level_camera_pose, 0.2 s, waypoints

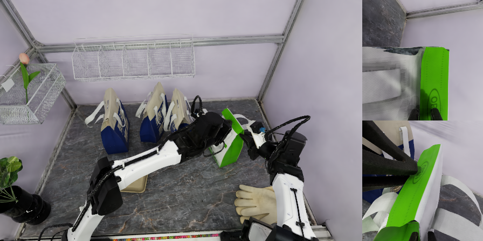R 232 597 422, -52 27 81, 79 -19 58, 8. L 172 566 453, 65 34 68, 34 -93 14, 14. Camera 824, -1 77 64, 100 2 0
R558649356448527581579481558008 L543641363565534568534407514014

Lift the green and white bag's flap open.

R558649355447527580579481559007 L543638363566530569530406512013
